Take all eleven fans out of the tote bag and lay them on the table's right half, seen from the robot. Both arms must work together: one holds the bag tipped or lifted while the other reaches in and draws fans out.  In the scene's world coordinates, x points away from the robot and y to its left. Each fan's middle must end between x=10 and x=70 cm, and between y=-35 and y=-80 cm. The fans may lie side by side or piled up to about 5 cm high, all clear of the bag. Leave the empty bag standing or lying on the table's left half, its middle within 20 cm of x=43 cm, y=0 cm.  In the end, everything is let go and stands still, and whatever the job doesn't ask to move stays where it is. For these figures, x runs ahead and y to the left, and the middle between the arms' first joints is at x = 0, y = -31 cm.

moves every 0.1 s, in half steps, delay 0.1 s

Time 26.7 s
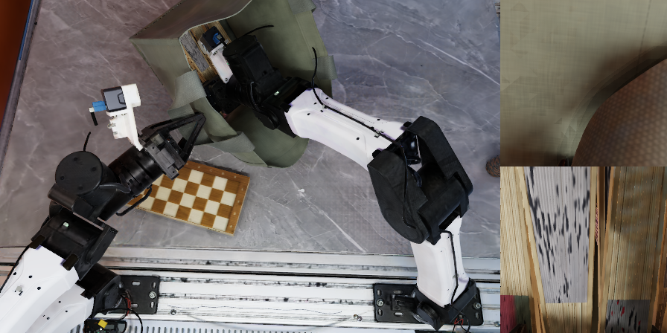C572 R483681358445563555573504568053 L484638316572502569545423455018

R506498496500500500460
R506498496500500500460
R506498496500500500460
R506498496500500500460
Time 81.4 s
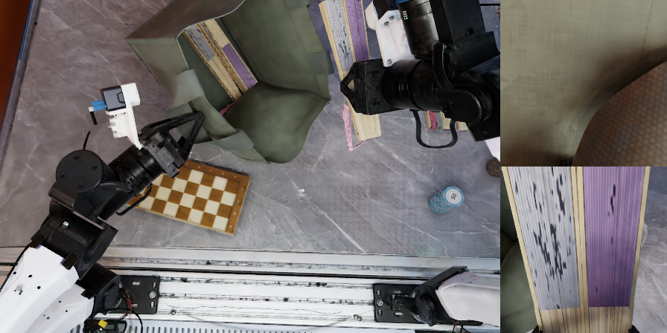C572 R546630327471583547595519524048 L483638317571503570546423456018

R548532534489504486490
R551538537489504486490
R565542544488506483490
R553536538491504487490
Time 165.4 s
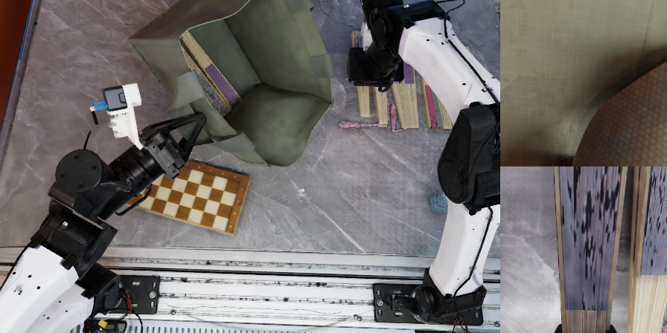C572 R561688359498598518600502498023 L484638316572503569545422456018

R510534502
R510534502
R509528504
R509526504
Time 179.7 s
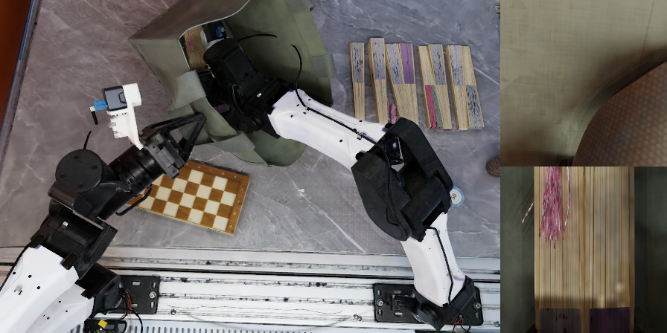C572 R479680358452565559588532536054 L484638316573503569545422456018

R561360427481528517490
R551382438488518512490
R554392433488510506490
R566416421486502496490
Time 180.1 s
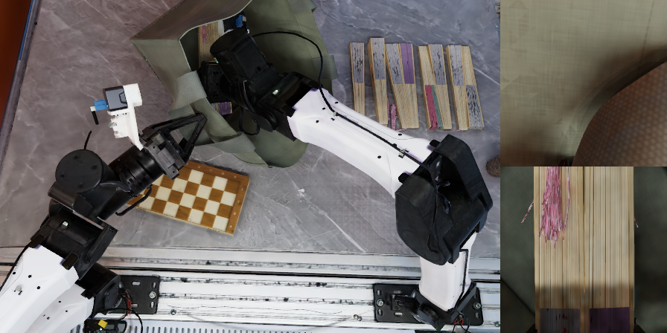C572 R485663351452564560587540528054 L484638316572502569545423456018

R581418403483496490490
R586418403486488487490
R584426411490482484490
R582450415490476480490
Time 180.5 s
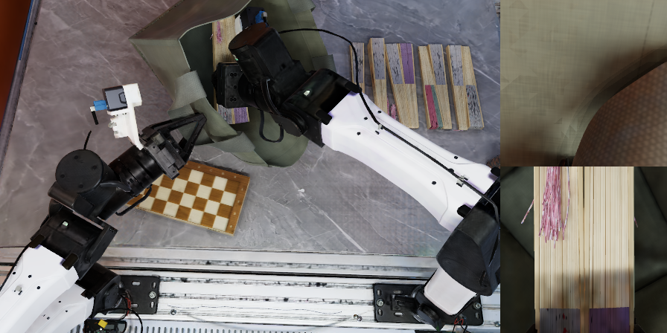C572 R494650340451568555587539529054 L484638316572503569545422456018

R566478436490482480490
R574470427490480480490
R585450414492478481490
R596414404495484487490
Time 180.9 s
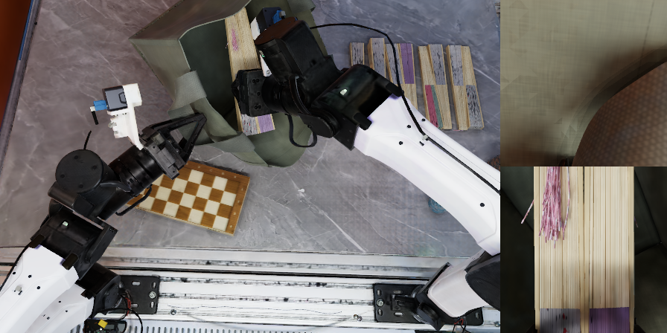C572 R504647332454575547588532535054 L484638316572503569545422456018

R602388402500490491490
R599400421499496493490
R600422443498500490490
R604450458493504488490
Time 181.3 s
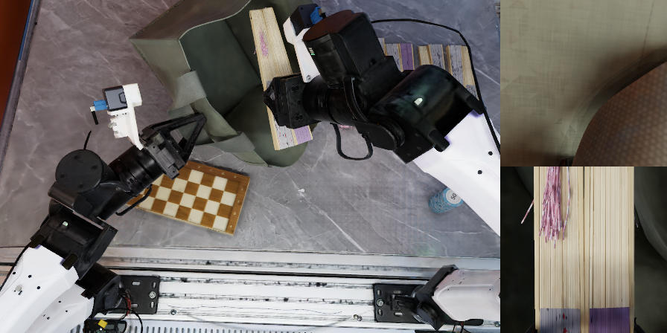C572 R517631323454575547587530538054 L484638316572503569545422456018

R602480475491506482490
R601496488491506482490
R598502498492508483490
R572496492495504487490
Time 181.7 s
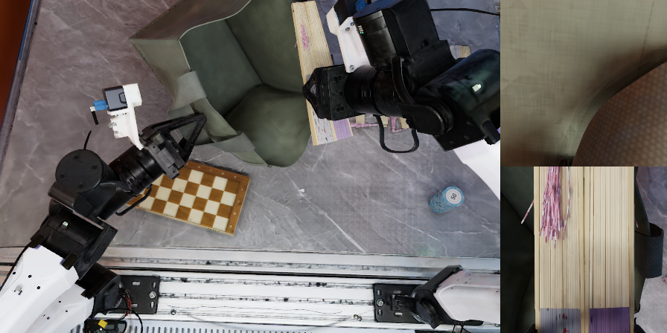C572 R533632325463581546592524530054 L484638316572503569545422456018

R567498494497504488490
R569500499497504488490
R580504509496506485490
R566504505497506488490
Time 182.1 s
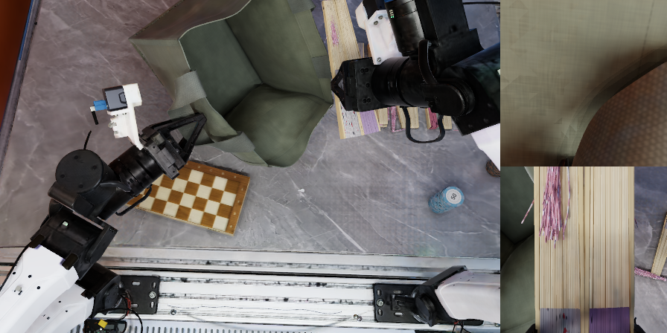C572 R544633329471584546595520525054 L484638316572503569545422456018

R560510504495504487490
R562518509493504486490
R574526517490508484490
R559522510491506487490
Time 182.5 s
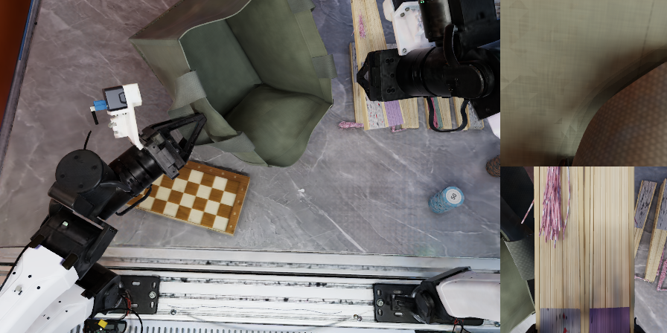C572 R554636333478586546597515520054 L484638316572503569545422456018

R554526508491504487490
R555528510491504487490
R566538520489508486490
R553534514490506489490
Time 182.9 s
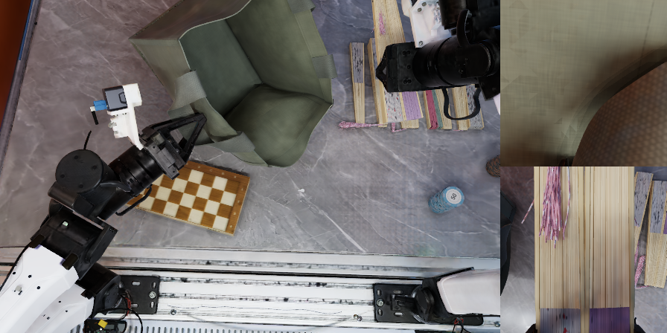C572 R563641338484589543598511515054 L484638316572503569545422456018

R546540515489504490490
R542544518489504490490
R548556525487506490490
R539548516486506491490
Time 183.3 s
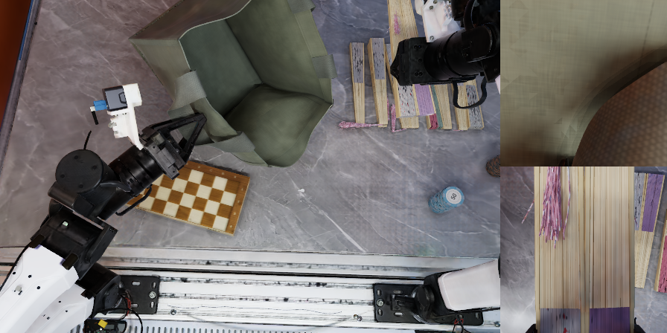C572 R570648343489591539599508510054 L484638316572503569545422456018

R536552517486504491490
R534552518486504491490
R539562525486506493490
R532548517487506494490
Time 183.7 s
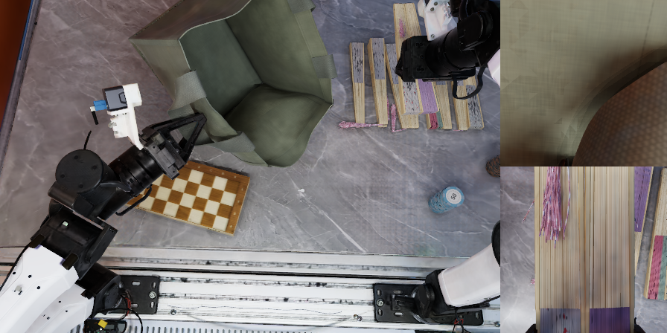C572 R576658348492594532600506507054 L484638316572503569545422456018

R533546520487506494490
R532544522490506493490
R537552529488506492490
R530538521490504493490
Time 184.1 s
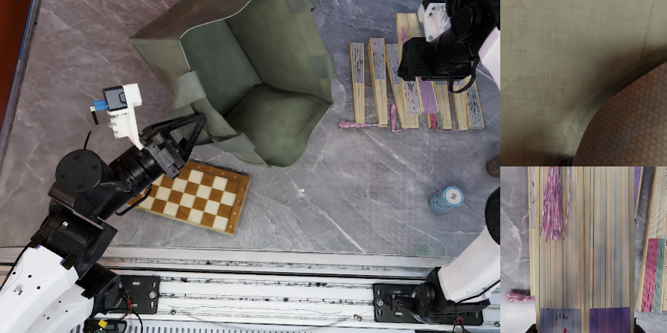C572 R581669353495597526600505502054 L484638316572503569545422456018

R530538521490506493490
R530540521490506493490
R529542523490506493490
R527552513489504495490
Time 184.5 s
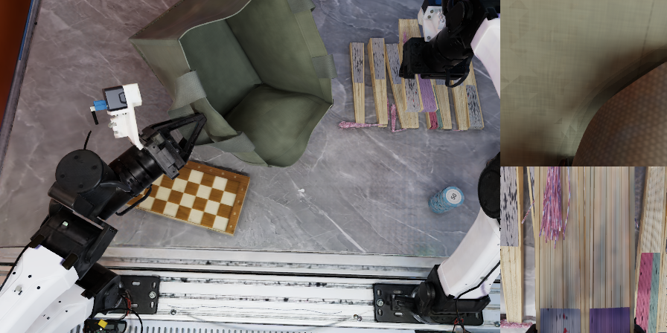C572 R585677358497598521600503499054 L484638316572503569545422456018

R520550505491502496490
R513540500494502495490
R509526495495500496490
R504530486493500497490
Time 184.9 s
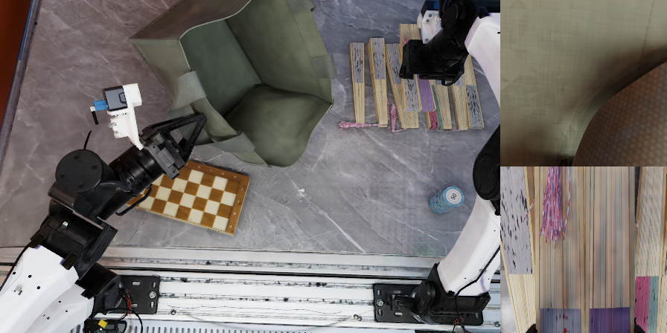C572 R587684361498598520600502498054 L484638316572503569545422456018

R504532482493500497490
R503534479493500497490
R503532479490500498490
R504528482493500497490
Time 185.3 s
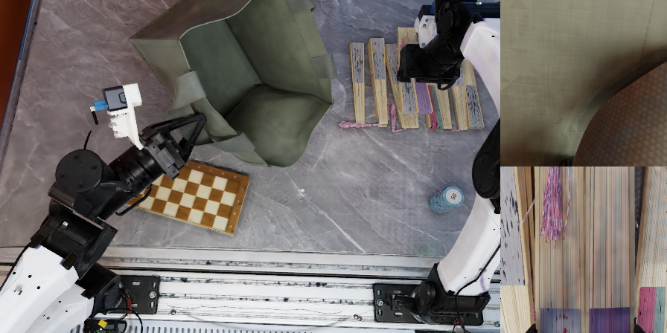C572 R587688361498598520600502498054 L484638316572503569545422456018

R504524482493500497490
R503526479493500497490
R503524479492500498490
R503518479490500498490
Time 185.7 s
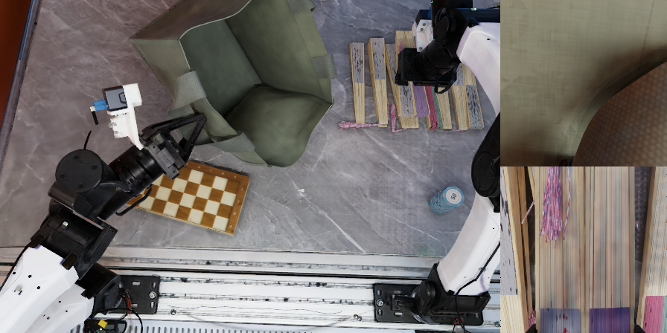C572 R587691361499598521600502498054 L484638316572503569545422456018

R503514479490500498490
R504510478490500498490
R503506479493500497490
R503506479493500497490
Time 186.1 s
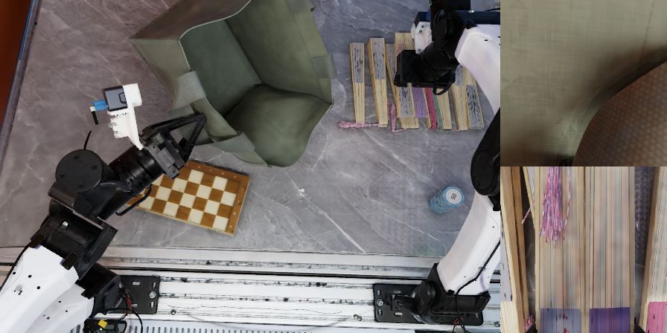C572 R588692361499598521600502498054 L484638316572503569545422456018

R502506477490500498490
R501502478492500498490
R501500483494500499490
R500500487
